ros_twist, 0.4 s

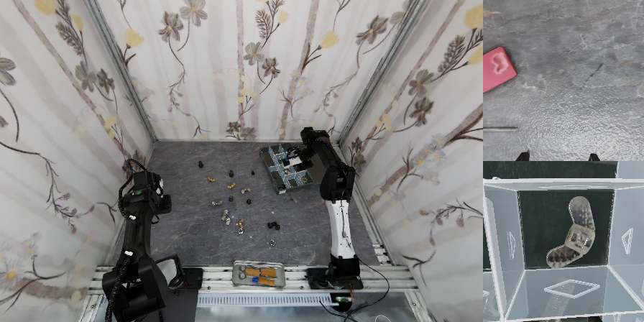R 506 -242 53, 3 17 -99, 96 28 8, 28. L 237 376 137, 37 5 -93, 17 -98 1, 40. Camera -130 69 884, 63 -1 -77, 0 -100 2

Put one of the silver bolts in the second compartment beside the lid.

right_twist: {linear: {x: 0.000, y: 0.000, z: -0.044}, angular: {x: 0.01, y: 0.05, z: 0.00}}
right_gripper: {position: 0.029}
left_twist: {linear: {x: 0.000, y: 0.000, z: 0.000}, angular: {x: 0.00, y: 0.00, z: 0.00}}
left_gripper: {position: 0.040}
